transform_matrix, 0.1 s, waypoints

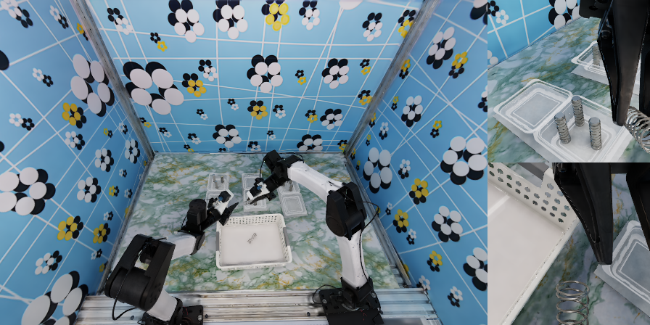R 360 1 142, -21 73 -65, 84 47 26, 15. L 358 78 146, 61 -75 -24, -79 -60 -14, 35. Camera -74 84 878, 66 -7 -75, -10 -99 1
right matrix: -0.497 0.841 -0.212 0.360 0.493 0.475 0.729 0.001 0.714 0.258 -0.651 0.142; gripper: 0.015
left matrix: 0.038 -0.788 0.614 0.358 -0.269 -0.600 -0.753 0.078 0.962 -0.136 -0.235 0.146; gripper: 0.035

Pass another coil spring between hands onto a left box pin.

right matrix: -0.474 0.844 -0.253 0.364 0.423 0.470 0.774 0.004 0.772 0.259 -0.580 0.158; gripper: 0.000
left matrix: -0.106 -0.832 0.545 0.346 -0.234 -0.512 -0.826 0.073 0.967 -0.215 -0.140 0.153
